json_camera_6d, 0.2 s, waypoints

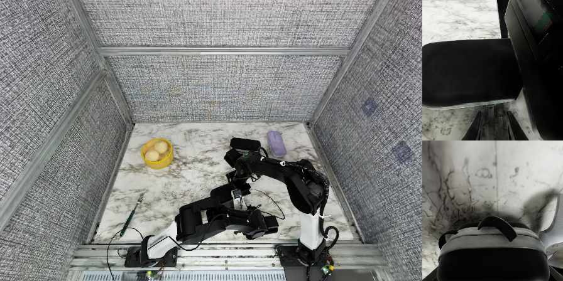R 116 241 923, -15 69 71, 40 70 -59, 81. L 108 297 875, -23 -22 95, 96 -23 18, 26. Camera 887, 0 -64 -77
{"right": {"position": [0.116, 0.241, 0.923], "rotation": [0.902, -0.197, 0.384, 0.403, 0.701, -0.588], "gripper": 0.081}, "left": {"position": [0.108, 0.297, 0.875], "rotation": [-0.181, -0.948, -0.260, 0.956, -0.232, 0.180], "gripper": 0.026}}

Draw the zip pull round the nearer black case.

{"right": {"position": [0.116, 0.241, 0.923], "rotation": [0.902, -0.198, 0.383, 0.403, 0.702, -0.587], "gripper": 0.073}, "left": {"position": [0.105, 0.299, 0.876], "rotation": [-0.174, -0.948, -0.268, 0.956, -0.228, 0.184], "gripper": 0.017}}
